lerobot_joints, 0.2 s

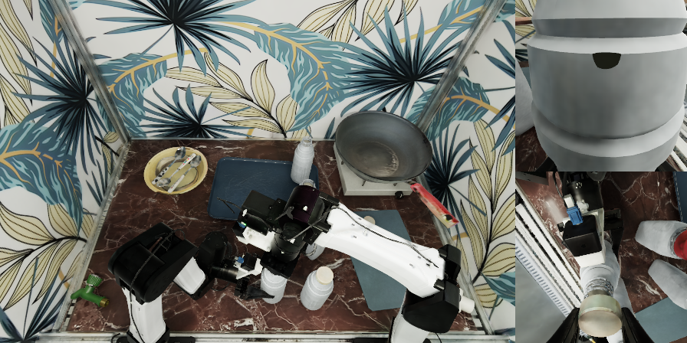R joints 65 103 112 -92 1 1, 150 0 230, 4 10 -99, 90 -44 -1, 38. L joints -36 107 20 66 68 21, 150 7 80, -25 -96 -12, -97 25 0, 59. Camera -97 51 884, 61 -1 -79, 0 -100 1
{"right_j1.pos": 64.7, "right_j2.pos": 103.1, "right_j3.pos": 112.0, "right_j4.pos": -92.4, "right_j5.pos": 0.8, "right_j6.pos": 0.6, "right_grip.pos": 42, "left_j1.pos": -35.6, "left_j2.pos": 106.5, "left_j3.pos": 19.6, "left_j4.pos": 66.1, "left_j5.pos": 68.4, "left_j6.pos": 20.7, "left_grip.pos": 65}

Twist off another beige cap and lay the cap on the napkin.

{"right_j1.pos": 62.3, "right_j2.pos": 100.3, "right_j3.pos": 110.5, "right_j4.pos": -92.6, "right_j5.pos": 0.5, "right_j6.pos": -2.5, "right_grip.pos": 0, "left_j1.pos": -35.6, "left_j2.pos": 106.5, "left_j3.pos": 19.6, "left_j4.pos": 66.1, "left_j5.pos": 68.4, "left_j6.pos": 20.7, "left_grip.pos": 20}
